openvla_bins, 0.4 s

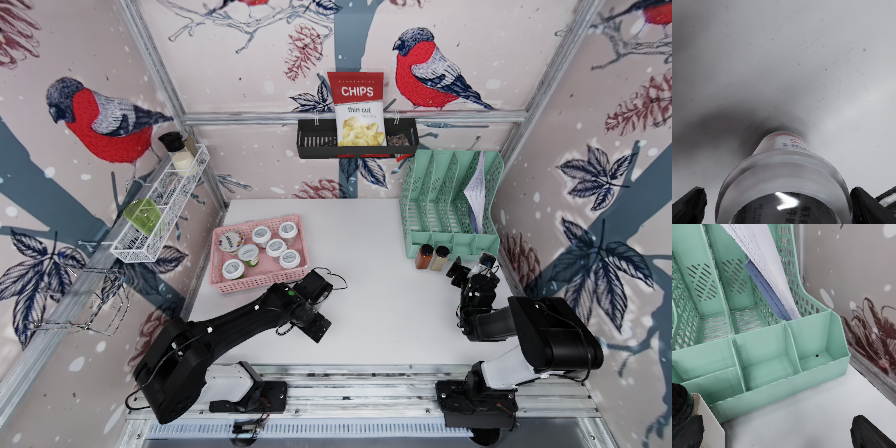R 442 134 882, 39 -55 74, 91 36 -21, 85. L -76 296 816, 13 51 85, 79 46 -40, 85. Camera 878, -1 -65 -76

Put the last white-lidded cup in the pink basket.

128 128 128 128 128 128 255 128 129 128 128 129 128 229
